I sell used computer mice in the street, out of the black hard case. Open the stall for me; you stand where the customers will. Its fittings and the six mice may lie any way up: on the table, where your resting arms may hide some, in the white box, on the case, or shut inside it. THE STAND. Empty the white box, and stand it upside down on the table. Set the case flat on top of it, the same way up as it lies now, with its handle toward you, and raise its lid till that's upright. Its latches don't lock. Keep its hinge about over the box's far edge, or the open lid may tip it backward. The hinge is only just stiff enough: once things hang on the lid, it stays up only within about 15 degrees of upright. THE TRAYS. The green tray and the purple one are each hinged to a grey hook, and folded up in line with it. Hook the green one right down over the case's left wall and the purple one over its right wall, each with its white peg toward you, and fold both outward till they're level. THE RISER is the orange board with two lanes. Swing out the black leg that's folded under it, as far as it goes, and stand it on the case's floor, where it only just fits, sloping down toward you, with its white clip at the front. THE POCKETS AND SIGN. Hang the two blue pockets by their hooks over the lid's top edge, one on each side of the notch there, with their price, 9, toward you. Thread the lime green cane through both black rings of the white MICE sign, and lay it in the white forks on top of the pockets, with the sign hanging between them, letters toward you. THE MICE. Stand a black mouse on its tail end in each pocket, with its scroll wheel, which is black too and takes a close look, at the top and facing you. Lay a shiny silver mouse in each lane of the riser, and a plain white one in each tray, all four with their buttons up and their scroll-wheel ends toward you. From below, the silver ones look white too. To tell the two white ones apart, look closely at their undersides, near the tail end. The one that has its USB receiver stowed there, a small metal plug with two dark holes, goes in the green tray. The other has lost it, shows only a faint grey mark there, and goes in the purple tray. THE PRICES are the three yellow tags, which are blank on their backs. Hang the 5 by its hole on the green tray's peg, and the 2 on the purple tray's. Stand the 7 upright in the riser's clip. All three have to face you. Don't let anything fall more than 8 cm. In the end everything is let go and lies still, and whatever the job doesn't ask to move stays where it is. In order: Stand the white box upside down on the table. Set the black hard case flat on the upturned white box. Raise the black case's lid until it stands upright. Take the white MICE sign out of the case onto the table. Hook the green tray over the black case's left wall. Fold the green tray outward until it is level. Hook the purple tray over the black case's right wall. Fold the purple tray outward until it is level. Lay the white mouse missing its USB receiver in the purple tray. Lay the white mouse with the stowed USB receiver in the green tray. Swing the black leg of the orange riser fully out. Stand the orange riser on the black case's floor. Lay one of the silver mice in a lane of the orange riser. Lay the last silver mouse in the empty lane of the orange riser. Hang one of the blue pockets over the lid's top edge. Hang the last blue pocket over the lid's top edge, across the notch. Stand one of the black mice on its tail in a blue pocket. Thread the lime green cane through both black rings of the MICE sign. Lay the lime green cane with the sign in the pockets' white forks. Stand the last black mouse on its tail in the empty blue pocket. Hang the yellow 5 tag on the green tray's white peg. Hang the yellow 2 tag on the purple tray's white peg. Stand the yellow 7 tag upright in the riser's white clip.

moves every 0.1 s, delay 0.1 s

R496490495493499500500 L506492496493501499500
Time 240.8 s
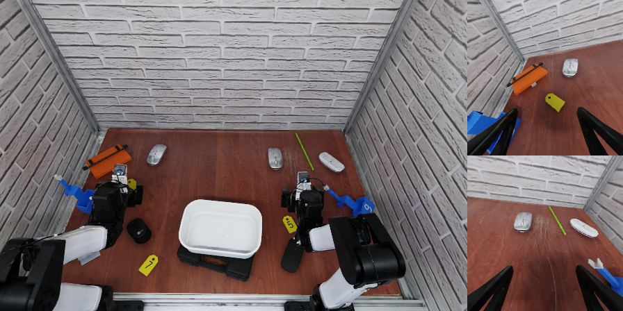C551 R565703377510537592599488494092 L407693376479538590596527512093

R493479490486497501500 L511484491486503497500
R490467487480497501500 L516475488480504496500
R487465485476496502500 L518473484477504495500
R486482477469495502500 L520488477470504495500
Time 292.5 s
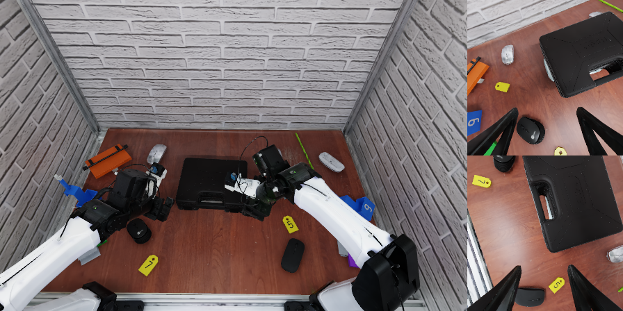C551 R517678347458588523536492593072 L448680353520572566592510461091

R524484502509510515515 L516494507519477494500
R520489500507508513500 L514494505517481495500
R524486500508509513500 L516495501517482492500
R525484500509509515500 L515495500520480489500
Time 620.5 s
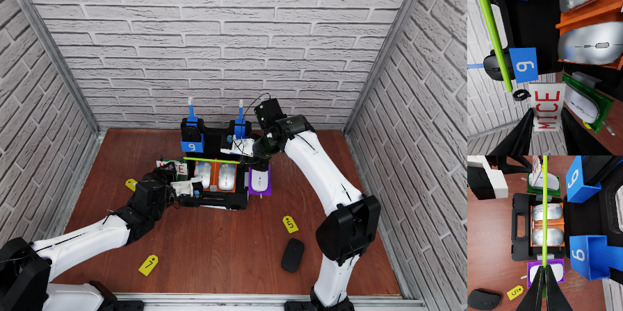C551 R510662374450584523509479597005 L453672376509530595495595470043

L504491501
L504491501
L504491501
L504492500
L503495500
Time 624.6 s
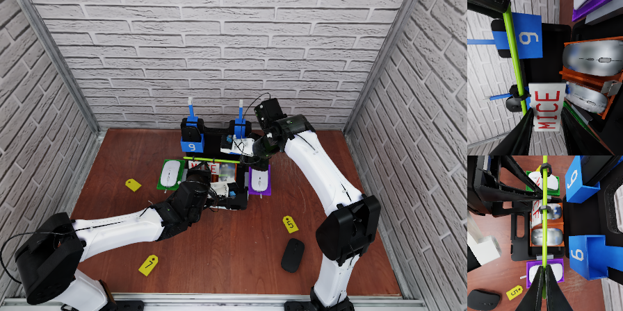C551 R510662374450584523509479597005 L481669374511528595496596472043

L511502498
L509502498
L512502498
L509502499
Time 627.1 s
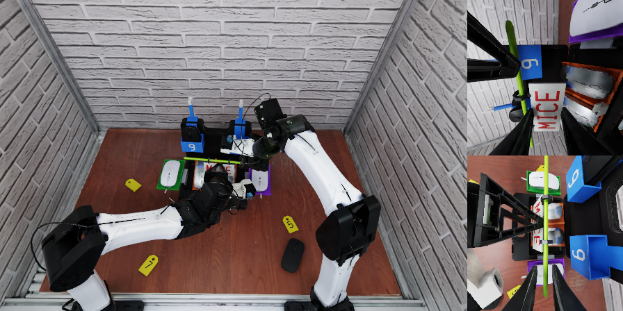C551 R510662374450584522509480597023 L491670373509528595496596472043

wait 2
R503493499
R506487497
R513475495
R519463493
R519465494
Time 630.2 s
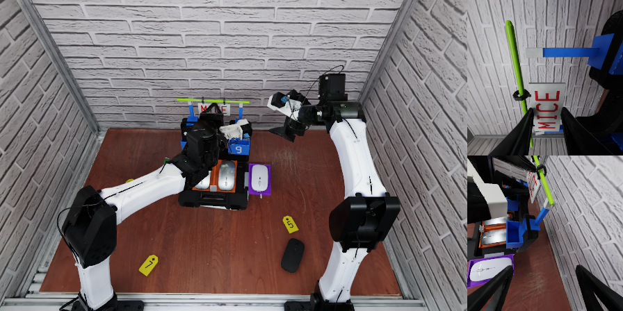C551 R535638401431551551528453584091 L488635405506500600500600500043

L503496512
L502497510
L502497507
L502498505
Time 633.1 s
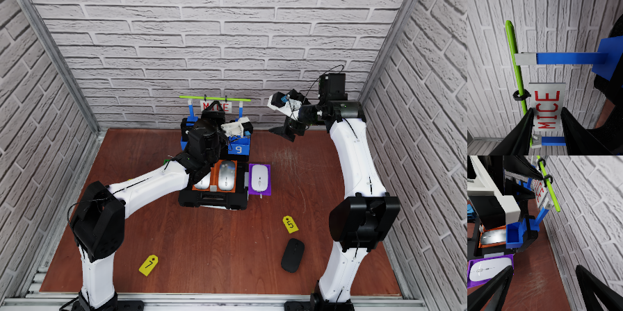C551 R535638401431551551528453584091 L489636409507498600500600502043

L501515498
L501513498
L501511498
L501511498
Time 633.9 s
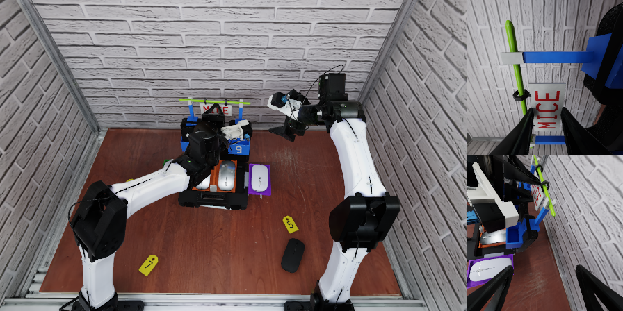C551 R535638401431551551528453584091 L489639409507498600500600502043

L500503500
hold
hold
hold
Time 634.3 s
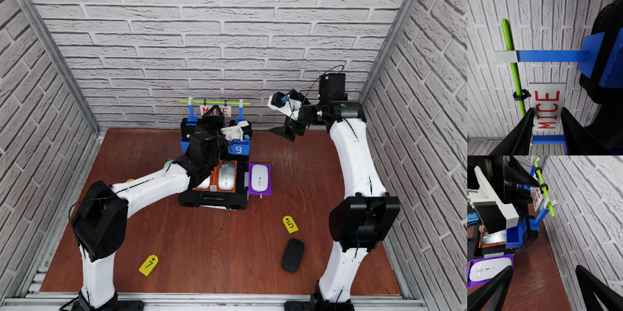C551 R535638401431551551528453584091 L488640409506499600500600501043

L500500500500500501514
L500500500500500501508
hold
hold
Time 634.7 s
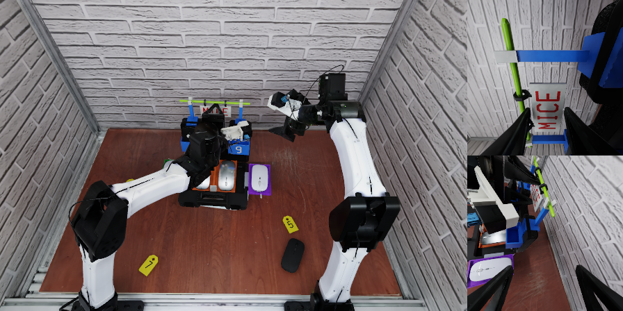C551 R535638401431551551528453584091 L488640409506499600500600501053

hold
hold
hold
R502508491496507501482 L499501491
R505517482491513501482 L499501481
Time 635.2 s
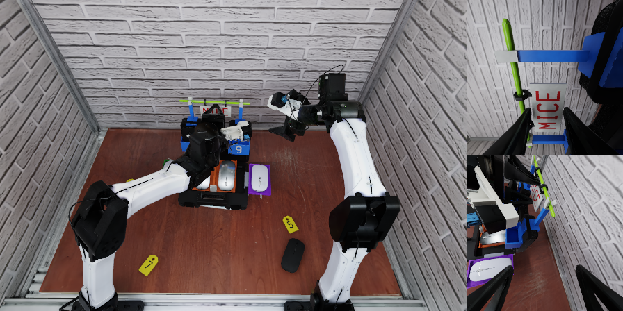C551 R535638401431551551528454584088 L488641409506499600500600501051

R508523475488518501489 L493500468498500497500
R508513473491521501500 L489499457495501495500
R506500481496517501500 L489499464495501495500
R507502482495518501500 L480501474491500490500
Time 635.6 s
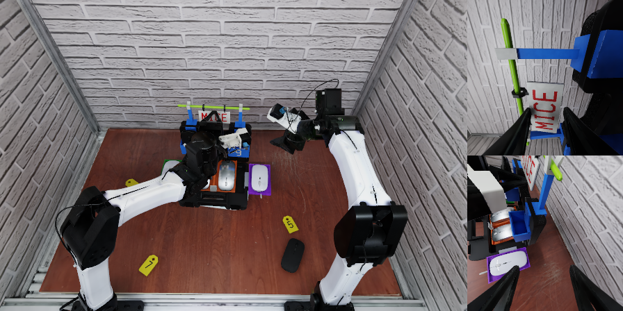C551 R537649393439559552540467585074 L487642401508500600502600500051

R509508482493520501500 L474498482490501484500
R510519475490523501500 L467495481487502479500
R510520472489524501500 L464491481487503476500
R511517473490525501500 L464492482486503475540
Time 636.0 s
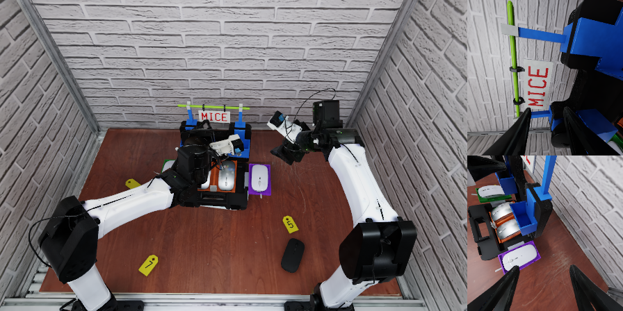C551 R539654386448565555554476580074 L481644394508509599514599490051

R512516475490525501500 L468499481485504475540
R513519475489526501500 L471505479484505476523
R513521474489526501500 L472508478483506476500
R514523472488526501500 L471506477483506476500
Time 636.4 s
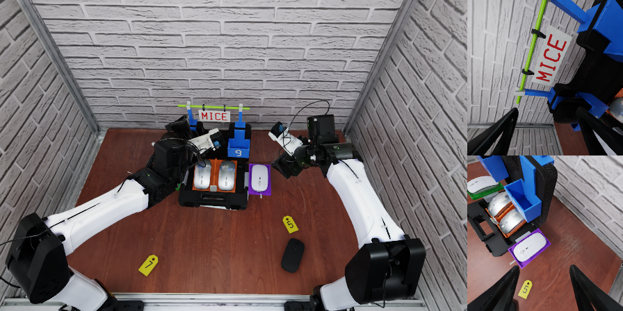C551 R541661377460573556570486570074 L470643390512519597535591478091

R514524470488526501500 L471504476483506475500
R514524469487526501500 L472505474483506475500
R514525468487526501500 L473507473483507475500
R514525468486526501500 L473509471483507476500
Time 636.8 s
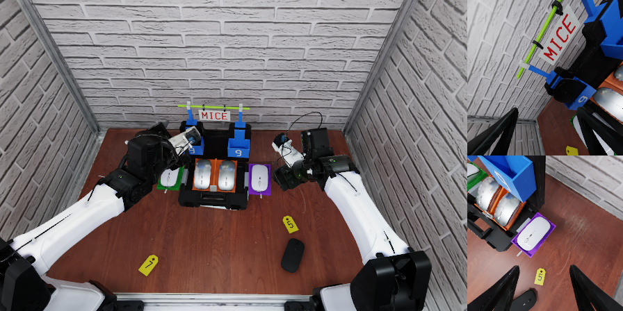C551 R543669368471580553584494554074 L458644385520528594554577466091

R514526467486526501500 L474510469483508476500
R514527466486526501500 L474510466483508476500
R514527465486526500500 L475510463483508475500
R512518474491520500500 L487507471487508481500
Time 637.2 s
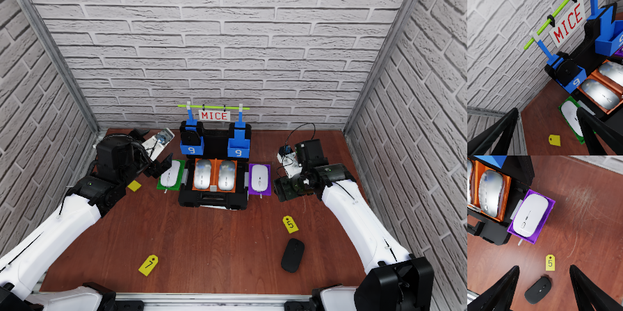C551 R546677359481587545594502534074 L446646378528536589568557455091

R511516476492519499500 L489508469488508482500
R511517475492519500500 L487510467488508482500
R510517476492516499500 L485510468489507484500
R511518475491516499500 L483508465490507484500
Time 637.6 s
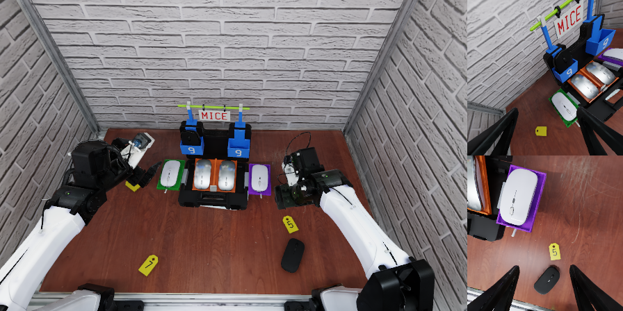C551 R547683353488592538598506518074 L439649371537540584576540448091

R510517476492516499500 L486509463490508484500
R510518475491517499500 L483513460489508484500
R510518473491517499500 L485514457489508485500
R510517474491517499500 L489514455491509486500
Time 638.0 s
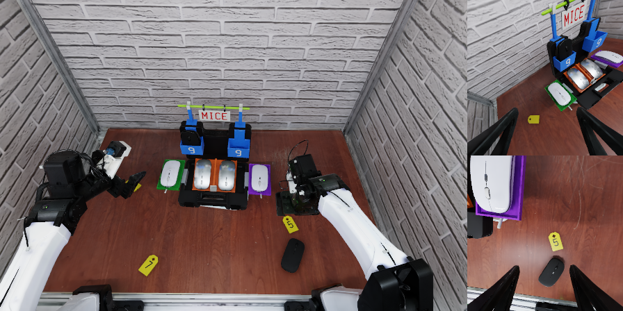C551 R549688347492595530600508504074 L429653363542541581580525446091

R510518474491516499500 L490516453491510487500
R509513479494513498500 L498512463494510490500
R509513479494513498500 L499512463495510491500
R509514478493513498500 L499515460495510491500
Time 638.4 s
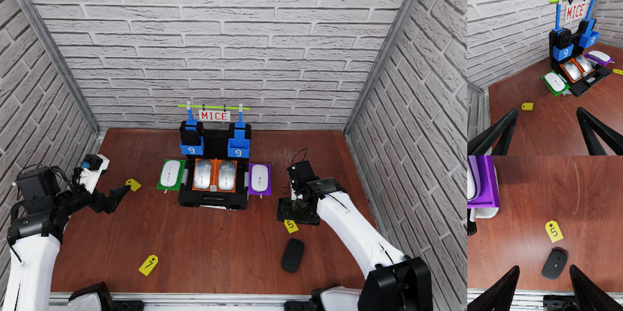C551 R550693341495597523599508490074 L421657353547542578582511444091

R510516476492514498500 L493516456495508491500
R509513478494512498500 L499511462497509492500
R510515476492513498500 L511506473499510493500
R510516475492514498500 L517500482500510495500
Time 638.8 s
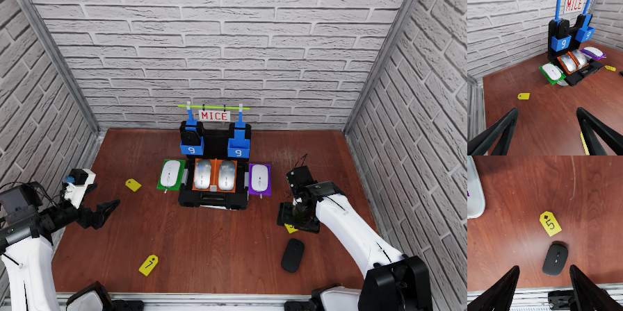C551 R551697337496599517597507478074 L415662344549544575583504444091

R510517474491514498500 L515495488502508496500
R508513478493511498500 L512495491501505496500
R507511481494510499500 L511494493501504496500
R507510482494509499500 L510494493501504496500
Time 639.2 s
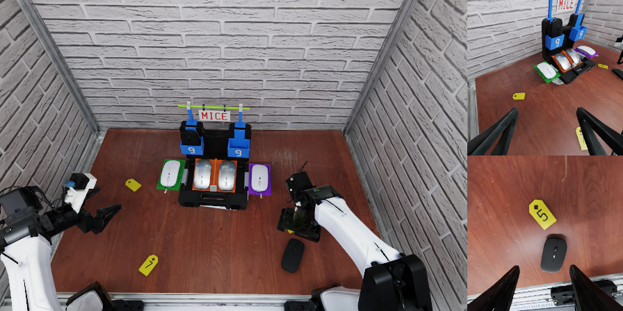C551 R553700332498599510595505468074 L416663342553543573580502440091

R507511481494509499500 L508494494502503497500
R507510482494508499500 L506495496502502498500
R507510482494508498500 L504496498
R507510483494508498500 L501498499
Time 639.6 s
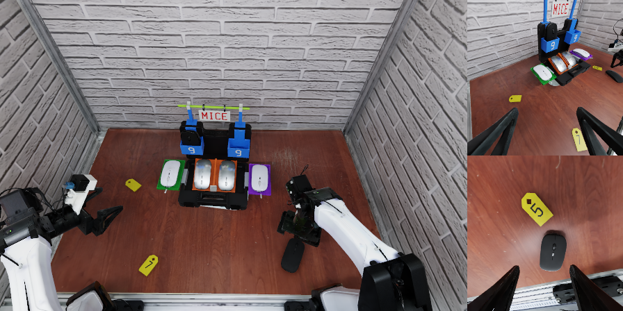C551 R553703329498600507592504462074 L419662341557540572578501438091

R507510482494507498500
R507509483494506498500
R506507485495505498500
R506506487496504498500
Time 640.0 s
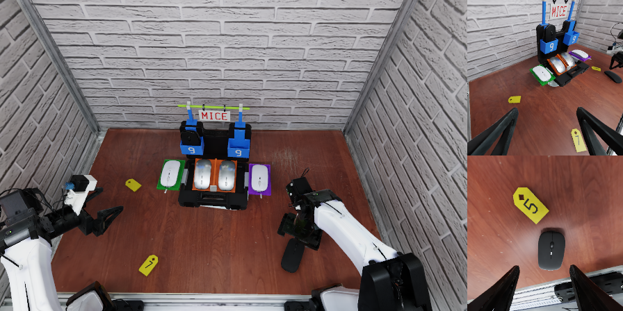C551 R553704328499600504590503457074 L419661340557540572578501437091

R506505488496503498500
R506505488496502498500
R506505489497502498500
R506505488497502498500
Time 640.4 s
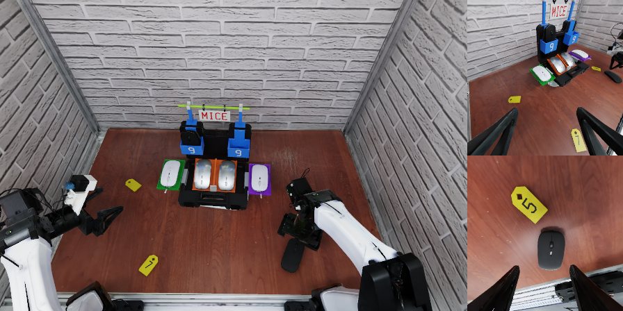C551 R553704327498600504590503456074 L419661340557540572578501437091

R505503490497501498500
R504500494
R503498499
R502499500
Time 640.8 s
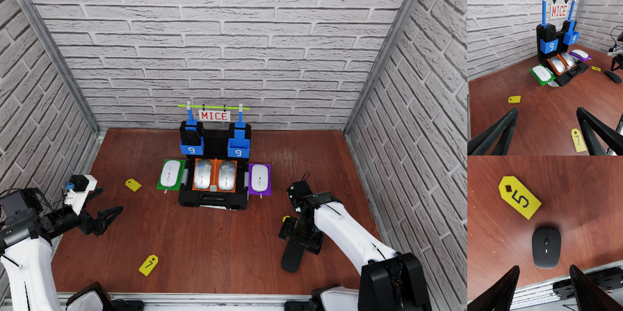C551 R554706324499600500589501455074 L419661340557540571578500437091

hold
hold
hold
hold
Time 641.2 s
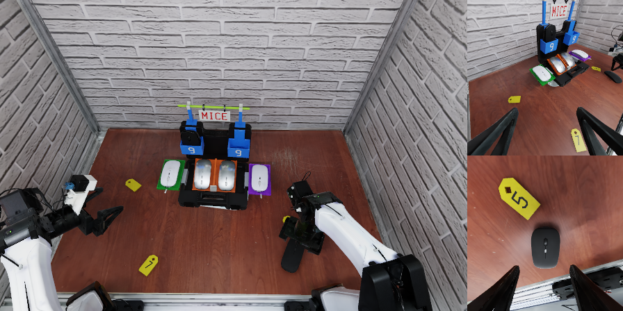C551 R555705324500600501589500455074 L419661340557540571578500437091

hold
hold
R500510500
R500519500
R500519501
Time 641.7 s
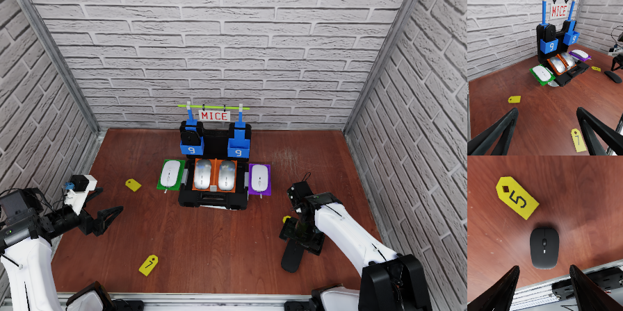C551 R555707324501600500589499455074 L419661340557540571578500437091

R498518505
R498517509503500501500
R498518508
R498514507
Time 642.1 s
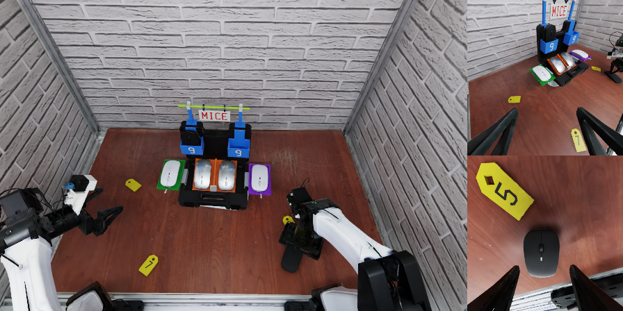C551 R556712322501600500589499455074 L419661340557540571578500437091

R498511508
R498510507
R498511506
R498512505
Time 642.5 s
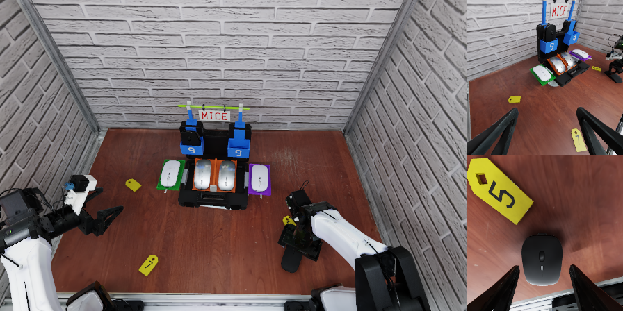C551 R555715323501600501589500455074 L419661340557540572578500437091

R498512505
R498510505
R498507505
R498504505
